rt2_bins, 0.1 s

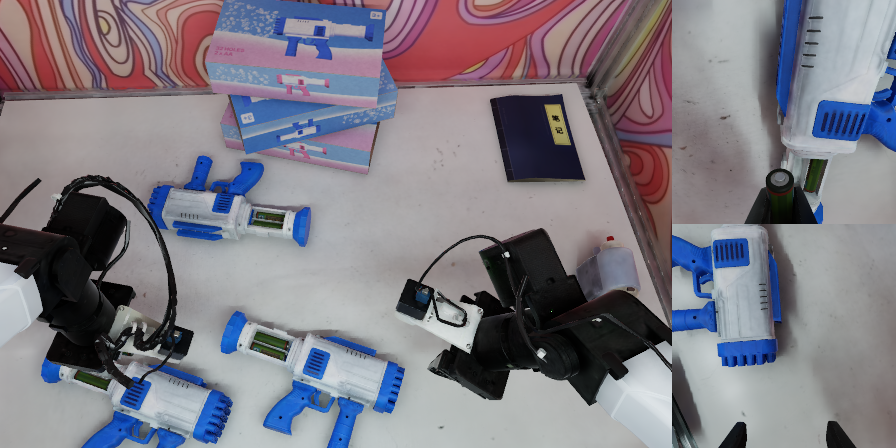R 208 -163 138, 19 41 -89, 90 -43 0, 45. L 234 250 100, -3 1 -100, -98 21 3, 13. Camera 20 -17 795, 49 -3 -87, -3 -100 2

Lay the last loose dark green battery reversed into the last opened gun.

0 128 128 128 128 128 128 131 127 131 126 129 127 124 255
